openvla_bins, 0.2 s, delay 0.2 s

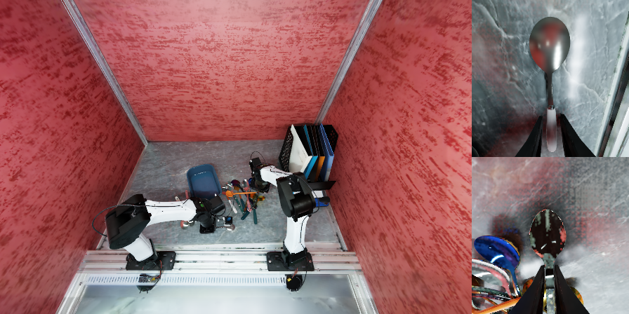R 134 189 995, 5 51 86, 93 29 -23, 13. L -118 350 859, 14 62 77, 2 77 -63, 23. Camera 901, 1 -64 -77

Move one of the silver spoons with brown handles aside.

134 121 107 128 125 124 0 130 114 117 127 127 129 65
